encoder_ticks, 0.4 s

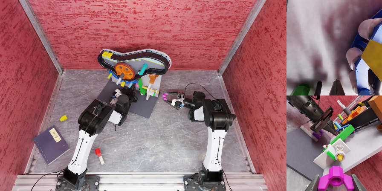R joints 0 131 57 73 -69 -48, 453 -151 104, 36 93 -2, 63 -23 74, 45. L joints -28 136 66 69 -12 -111, 532 51 103, 95 -30 0, 10 33 94, 0. Camera -132 21 962, 57 -3 -82, -1 -100 3
2046,3537,2694,2881,1265,1501,45,1725,3590,2802,2833,1907,787,0

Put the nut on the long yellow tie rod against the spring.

2063,3549,2720,2891,1293,1491,1,1725,3590,2802,2833,1907,787,0
